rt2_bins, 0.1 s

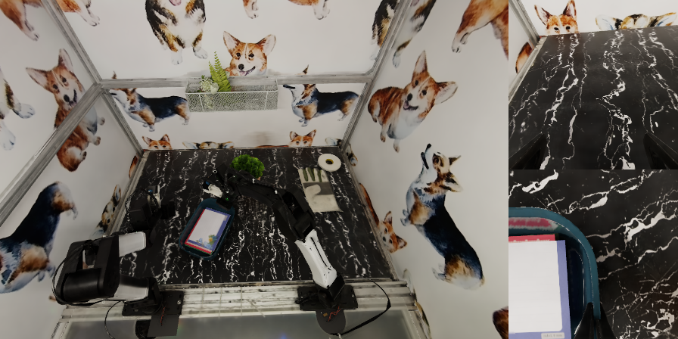R 366 82 56, 15 38 -91, 91 -41 -2, 2. L 371 344 85, 89 5 -45, 2 -100 -8, 93. Camera -128 -49 884, 64 -1 -77, -3 -100 -1

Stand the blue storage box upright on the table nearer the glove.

0 127 124 137 127 128 125 255 128 128 128 128 128 128 0
